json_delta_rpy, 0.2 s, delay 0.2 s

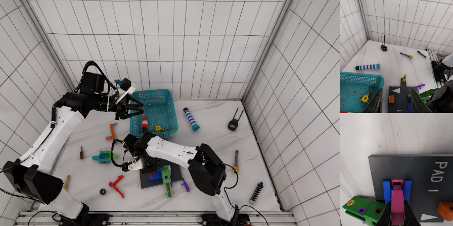R 206 32 86, 1 1 -100, 98 20 1, 15. L 332 54 377, 12 -93 -36, -98 -17 10, 37. Camera -123 -60 886, 65 0 -76, 0 -100 0

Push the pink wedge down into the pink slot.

{"right": {"position": {"x": -0.3, "y": -0.3, "z": 0.2}, "grip": 0.00}, "left": {"grip": 0.40}}
